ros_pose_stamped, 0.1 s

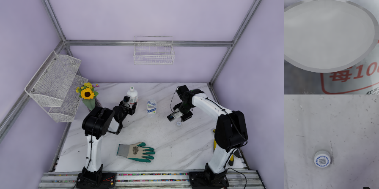R 343 -191 102, 6 7 -100, 86 50 9, 58. L 473 124 93, 88 -46 -10, -47 -88 0, 63. Camera -114 67 882, 64 -2 -77, -1 -100 1
right_pose: {position: {x: 0.3427, y: -0.1910, z: 0.1015}, orientation: {x: 0.500, y: 0.865, z: 0.046, w: 0.009}}
right_gripper: {position: 0.0576}
left_pose: {position: {x: 0.4732, y: 0.1235, z: 0.0935}, orientation: {x: 0.720, y: -0.180, z: 0.651, w: 0.160}}
left_gripper: {position: 0.0628}

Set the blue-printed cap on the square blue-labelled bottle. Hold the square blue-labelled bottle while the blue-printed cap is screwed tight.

right_pose: {position: {x: 0.3449, y: -0.2056, z: 0.0807}, orientation: {x: 0.470, y: 0.883, z: 0.017, w: 0.000}}
right_gripper: {position: 0.0582}
left_pose: {position: {x: 0.4742, y: 0.1235, z: 0.0905}, orientation: {x: 0.720, y: -0.181, z: 0.650, w: 0.162}}
left_gripper: {position: 0.0223}
